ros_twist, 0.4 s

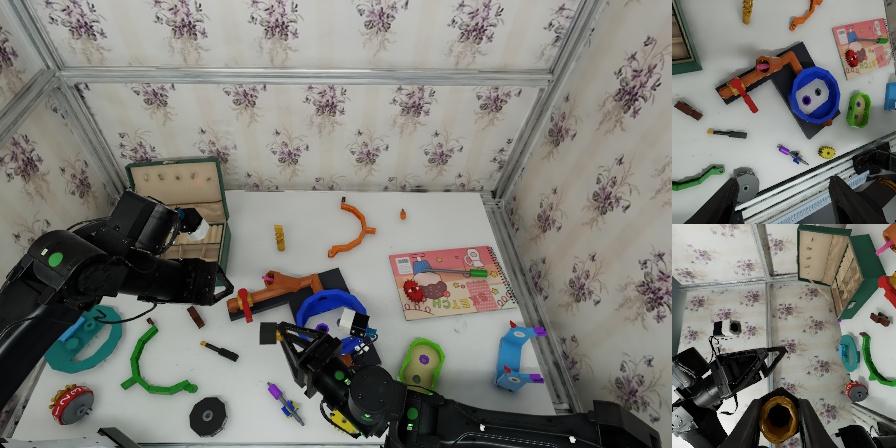R 161 8 269, 67 74 1, -7 8 -99, 26. L 230 139 295, 36 -39 -85, -21 -92 33, 66. Camera -113 -62 867, 65 -1 -76, 0 -100 2

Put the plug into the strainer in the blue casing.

right_twist: {linear: {x: 0.015, y: -0.003, z: -0.004}, angular: {x: 0.27, y: 0.02, z: 0.03}}
right_gripper: {position: 0.000}
left_twist: {linear: {x: -0.060, y: -0.052, z: 0.034}, angular: {x: -0.65, y: 0.25, z: 0.07}}
left_gripper: {position: 0.066}
